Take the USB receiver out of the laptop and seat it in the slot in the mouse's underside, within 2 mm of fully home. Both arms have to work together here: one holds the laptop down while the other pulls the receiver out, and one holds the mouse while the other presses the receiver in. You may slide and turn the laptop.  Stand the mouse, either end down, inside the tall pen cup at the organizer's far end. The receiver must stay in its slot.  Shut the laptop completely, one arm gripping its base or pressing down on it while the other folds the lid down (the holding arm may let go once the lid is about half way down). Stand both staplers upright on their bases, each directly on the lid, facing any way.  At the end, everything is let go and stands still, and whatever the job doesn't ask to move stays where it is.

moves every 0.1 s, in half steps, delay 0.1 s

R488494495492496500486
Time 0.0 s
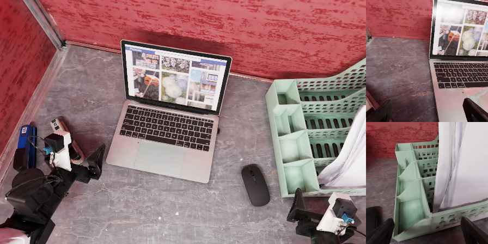C567 R585669274521535591598496479090 L438666308529532590596489473094

R478490487482492500486
R460478481469488499493
R444466480463482499500
R433476479454480498500
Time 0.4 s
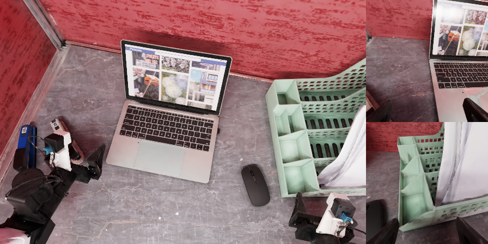C567 R581664273517543589599495484080 L438666308529532590596489473094

R433500469444480499500
R434522462436480499500
R437528461434482499500
R440526465436482499500
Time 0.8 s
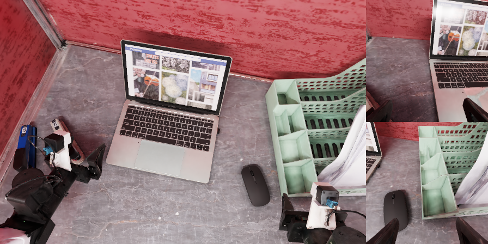C567 R568661271505565576600493499080 L438666308529532590596489473094

R443528468437482496500
R448540473437482496500
R451544475437482496500
R459544483442482497500
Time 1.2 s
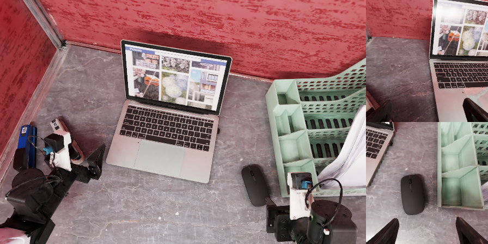C567 R560664271500581558599494509080 L438666308529532590596489473094

R464540488448482498500
R472534486457484500500
R478528487465486500500
R483522488471486501500
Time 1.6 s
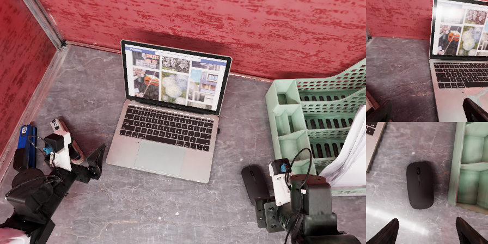C567 R557670271498593538598496517080 L438666308529532590596489473094

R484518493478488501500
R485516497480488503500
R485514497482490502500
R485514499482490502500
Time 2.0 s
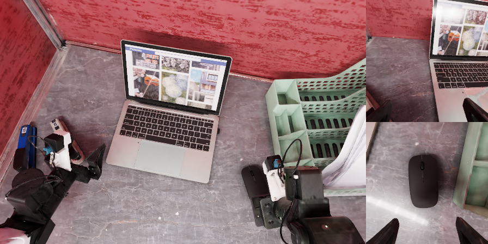C567 R556673272496595530598498521080 L438666308529532590596489473094

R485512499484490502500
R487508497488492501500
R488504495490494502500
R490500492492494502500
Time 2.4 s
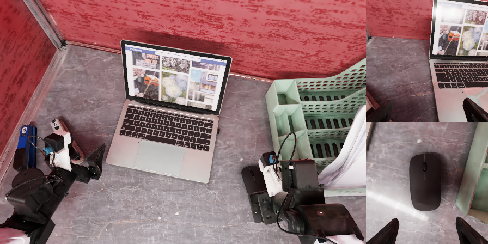C567 R555675273495597526597499523080 L438666308529532590596489473094

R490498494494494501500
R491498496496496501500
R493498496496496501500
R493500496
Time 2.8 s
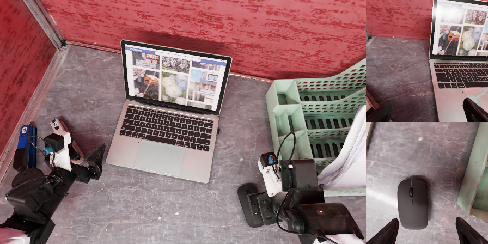C567 R555675272495597524597499524080 L438666308529532590596489473094

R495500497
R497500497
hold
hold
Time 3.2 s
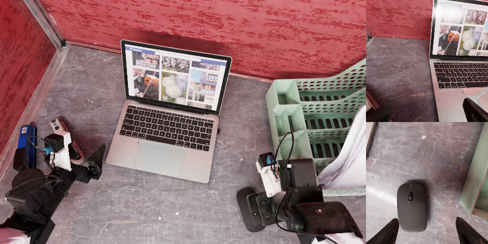C567 R554675272494597523597500525080 L438666308529532590596489473094

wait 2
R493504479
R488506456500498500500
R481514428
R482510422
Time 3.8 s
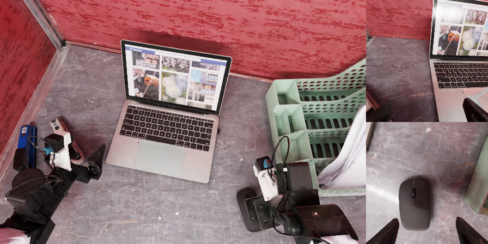C567 R552678266494598519596501527080 L438666308529532590596489473094

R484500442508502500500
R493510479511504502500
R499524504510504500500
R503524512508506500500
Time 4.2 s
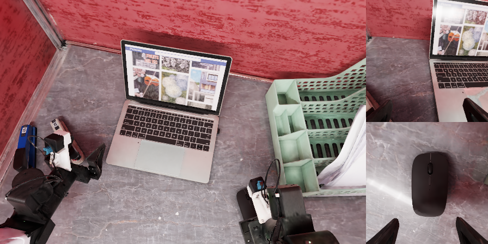C567 R549679258493598521596501529080 L438666308529532590596489473094

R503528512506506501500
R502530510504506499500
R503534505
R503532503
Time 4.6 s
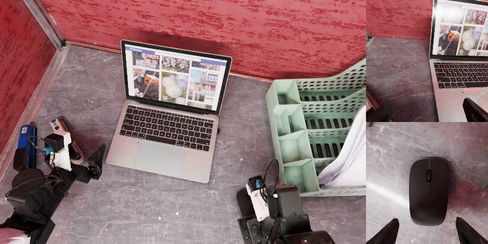C567 R549683260493597523596501529080 L438666308529532590596489473094

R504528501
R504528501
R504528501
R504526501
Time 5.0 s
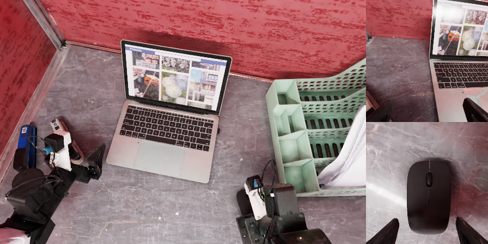C567 R549686261493597523596500529080 L438666308529532590596489473094

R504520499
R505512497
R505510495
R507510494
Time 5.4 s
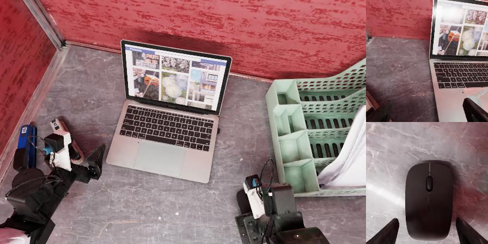C567 R549687262493597523596500529080 L438666308529532590596489473094

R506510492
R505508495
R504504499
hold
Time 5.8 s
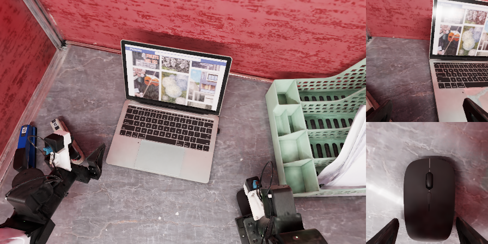C567 R549688261493597523596501527080 L438666308529532590596489473094

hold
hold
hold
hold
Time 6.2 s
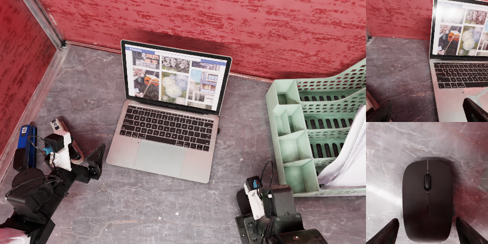C567 R549688261493597523596500527079 L438666308529532590596489473094

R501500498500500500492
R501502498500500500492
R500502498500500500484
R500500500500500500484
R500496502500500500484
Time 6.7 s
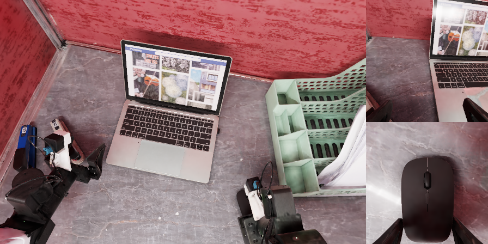C567 R549688261493597523596500527059 L438666308529532590596489473094

R500496502500500500484
R504480499500500500484
R507464496500500500484
R511452493510490498492
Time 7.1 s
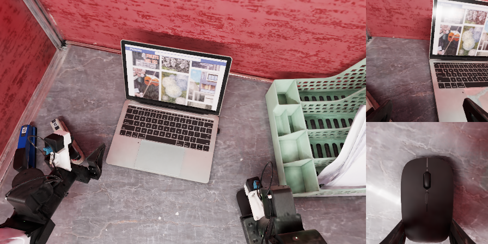C567 R549688260494597522596500527057 L438666308529532590596489473094

R511442493522480497492
R506442501534470494492
R505452503539466493490
R501462512541464490490
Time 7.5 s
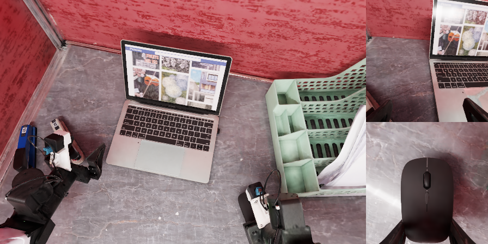C567 R550682257492595531593495536057 L438666308529532590596489473094

R496462519545462489490
R492456529547460491490
R489452531551460490490
R485450534552460492490
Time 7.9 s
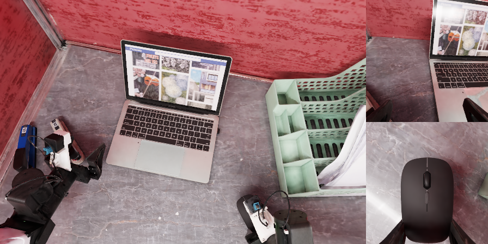C567 R550680257491589545585484550057 L438666308529532590596489473094

R481448533552458492490
R477448534552458494490
R471444536554456493490
R469444534554456493490
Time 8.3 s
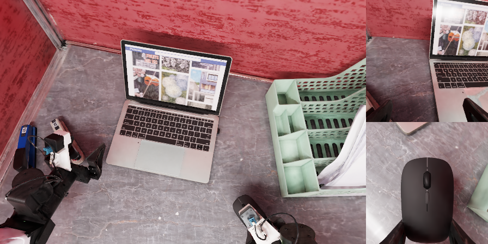C567 R548677258484578560573468561057 L438666308529532590596489473094

R467440534556456495490
R467438534556458495490
R465438535556458495490
R463434535558456494490 L515498486496502491500
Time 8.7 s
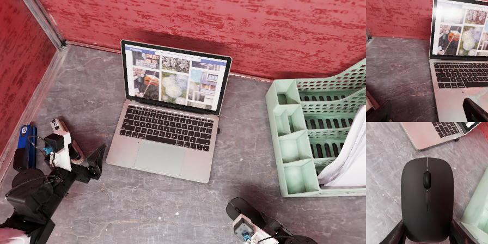C567 R545675259476569568561456566057 L438666308529532590596489473094

R463432535558456494490 L529496473492502483500
R463432533558458494490 L548490452487504472500
R462434531556458495490 L558482439485506464500
R467444526546466495490 L544482451486502468500
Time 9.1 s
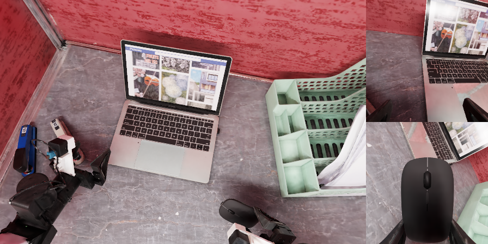C567 R541670262464555576548441565057 L445666302536533587593479470094

R468450522544466496490 L541486447484502467500
R468450520544466496490 L542492443480500466500
R471454517540470497490 L540494443482502469500
R469454516542470496490 L540490441482500467500
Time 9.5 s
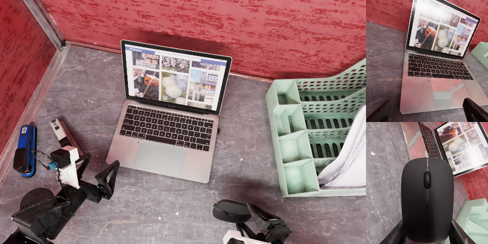C567 R537668264455545577538431562057 L453663293544532584587462468094

R469450516544468496490 L539492437480500466500
R470452513540470497490 L538494442480500468500
R470452513542468496490 L537490440480500468500
R470450511544466496490 L537492440478498466500
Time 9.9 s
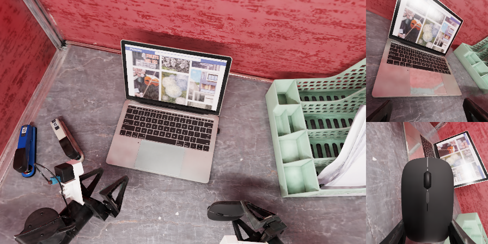C567 R534666266447536577529423557057 L460661283552531580579446469094

R472454511542470496490 L534494443481498470500
R471452509542468496490 L534494443480498468500
R469448509546466495490 L534494443478496466500
R474450510542470494490 L529494450481496470500
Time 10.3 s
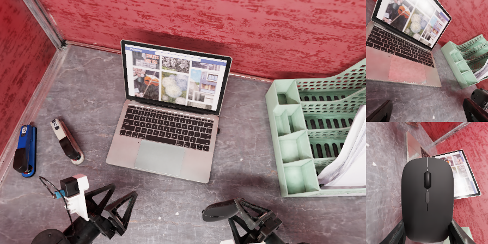C567 R530664267437527572519415549057 L470659271561528574566430472094

R470446513546468493490 L534488451480496468500
R469440516550466494490 L536488451480496466500
R475444514544470496490 L529490458482496469500
R474448510546470495490 L534484459484496465500
